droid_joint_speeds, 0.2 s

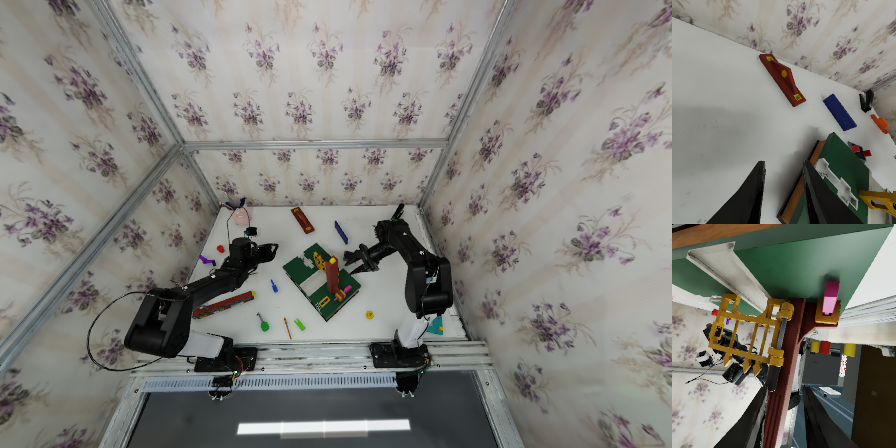R joints 6 102 79 -84 -57 59, 256 -132 178, -25 82 -51, -90 -39 -19, 30. L joints -11 84 36 18 13 -25, 393 189 124, 79 -38 -48, -14 -87 47, 33. Camera -128 -71 883, 65 -1 -76, -2 -100 0

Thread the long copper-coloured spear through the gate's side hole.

[-0.09, -0.17, -0.01, 0.14, 0.12, -0.42, 0.64, 0.24, 0.05, 0.24, -0.49, 0.00, -0.37, 0.61]
